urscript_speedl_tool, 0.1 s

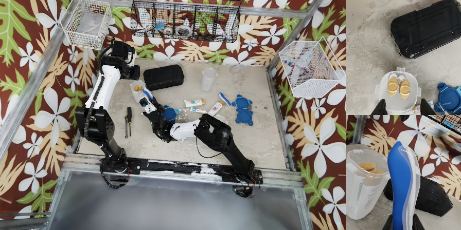R -98 807 519, -22 8 97, 87 -43 23, 22. L -181 716 608, 18 84 50, 98 -10 -18, 38. Camera 944, 1 88 47, 100 -2 0

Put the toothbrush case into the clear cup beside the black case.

speedl(in_tool([0.001, -0.001, -0.004, 0.06, 0.01, 0.05]), a=5) # right
rq_move(208) # right
speedl(in_tool([-0.089, 0.109, -0.104, -0.31, -0.47, -1.01]), a=5) # left
rq_move(124) # left
